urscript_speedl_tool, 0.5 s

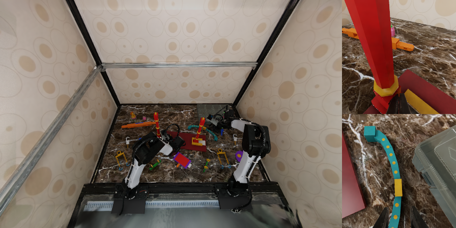R 317 834 566, -53 76 37, 52 -6 85, 25. L -70 851 493, -51 29 81, 84 0 54, 0. Camera 897, 0 76 65, 100 0 0

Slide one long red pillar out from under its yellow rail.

speedl(in_tool([0.000, 0.000, 0.000, 0.00, 0.00, 0.00]), a=5) # right
rq_move(184) # right
speedl(in_tool([0.000, 0.000, -0.001, 0.03, 0.03, 0.02]), a=5) # left
rq_move(255) # left
